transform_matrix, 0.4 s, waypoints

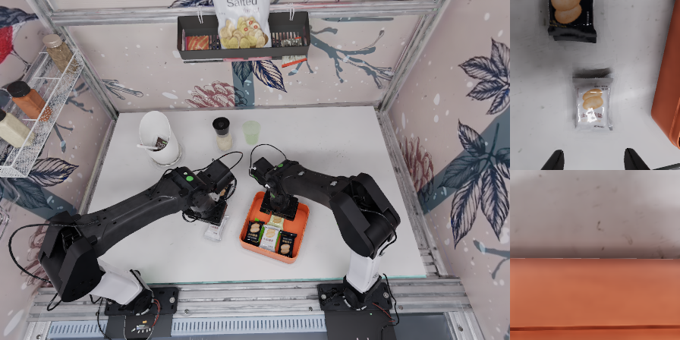R 249 -102 27, -2 -1 -100, -34 -94 2, 60. L 214 104 107, 11 -4 -99, -31 -95 0, 47. Camera -91 -34 866, 52 1 -85, -2 -100 -2
right matrix: 0.940 -0.341 -0.018 0.249 -0.341 -0.940 -0.014 -0.102 -0.012 0.019 -1.000 0.027; gripper: 0.060
left matrix: 0.943 -0.314 0.114 0.214 -0.312 -0.949 -0.039 0.104 0.121 0.001 -0.993 0.107; gripper: 0.047

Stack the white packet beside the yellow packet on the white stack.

right matrix: 0.940 -0.339 -0.028 0.247 -0.339 -0.940 -0.017 -0.117 -0.021 0.025 -0.999 0.103
left matrix: 0.942 -0.317 0.109 0.212 -0.315 -0.948 -0.036 0.094 0.114 -0.001 -0.993 0.106
